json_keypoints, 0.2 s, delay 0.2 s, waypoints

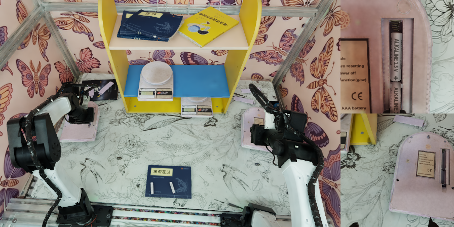R 293 -334 201, 70 0 -72, 0 -100 0, 60. L 391 392 52, 29 3 -96, 11 -99 0, 10. Camera -98 -27 848, 57 4 -82, 6 -100 -1
{"right": {"points": [209.7, -334.4, 287.1, 293.2, -294.3, 201.0, 293.6, -374.0, 201.2]}, "left": {"points": [356.5, 388.1, 167.3, 392.7, 376.5, 52.5, 389.3, 406.7, 52.4]}}

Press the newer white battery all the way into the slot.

{"right": {"points": [210.1, -333.8, 287.7, 294.0, -293.7, 201.8, 293.9, -374.0, 201.9]}, "left": {"points": [349.2, 388.7, 171.1, 397.1, 372.8, 60.1, 392.1, 415.7, 60.2]}}
